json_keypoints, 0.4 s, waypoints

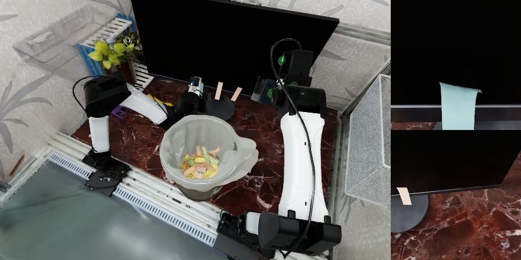R 338 -220 348, 73 12 -67, 8 -99 -8, 94. L 420 69 156, 98 7 -18, 9 -99 6, 51. Camera -172 -191 811, 51 25 -82, 43 -90 0
{"right": {"points": [249.9, -234.3, 428.9, 333.0, -163.9, 353.0, 342.3, -276.8, 343.7]}, "left": {"points": [302.7, 59.6, 178.0, 423.5, 33.1, 158.6, 417.3, 104.1, 154.2]}}

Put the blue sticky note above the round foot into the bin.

{"right": {"points": [249.9, -234.3, 429.1, 333.1, -163.9, 353.2, 342.4, -276.7, 343.9]}, "left": {"points": [306.0, 57.7, 175.7, 425.1, 55.9, 153.9, 421.1, 87.3, 152.7]}}
